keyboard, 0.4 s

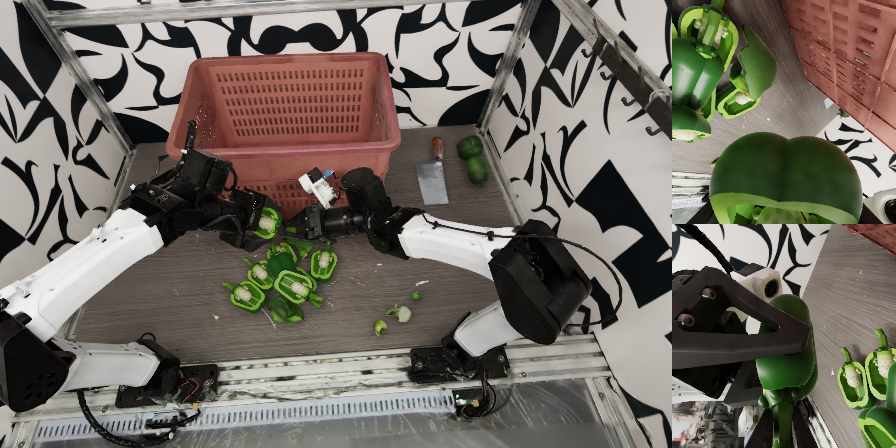R -110 616 409, -96 27 2, 26 89 38, 13. L -146 622 431, 57 74 36, 30 -59 75, 65. Camera 841, -1 82 57, 100 2 0

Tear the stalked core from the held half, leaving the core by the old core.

R> a2 r4 s2 k3 q2 j3 x13 L> x3
